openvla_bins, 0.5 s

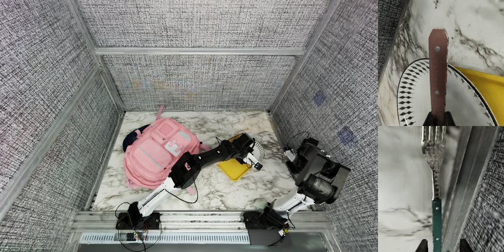R 593 253 878, 27 60 76, 95 -29 -10, 30. L 353 175 903, 70 31 64, -54 82 20, 10. Camera 886, 0 -64 -77

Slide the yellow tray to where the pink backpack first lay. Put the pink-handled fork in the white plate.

127 137 138 128 130 128 85 131 133 136 128 129 128 0
